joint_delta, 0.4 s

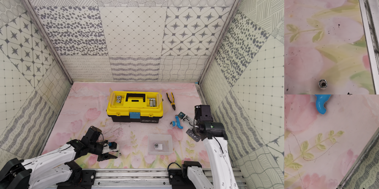R joints -2 50 58 -72 11 -50, 186 -344 196, 42 -20 -89, 60 -68 44, 54. L joints -34 57 16 -17 40 45, 106 99 50, -4 -77 -64, -100 2 4, 34. Camera -140 -52 873, 65 -1 -76, 0 -100 0

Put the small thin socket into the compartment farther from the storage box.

R500500500500500500499 L453546484614451445501
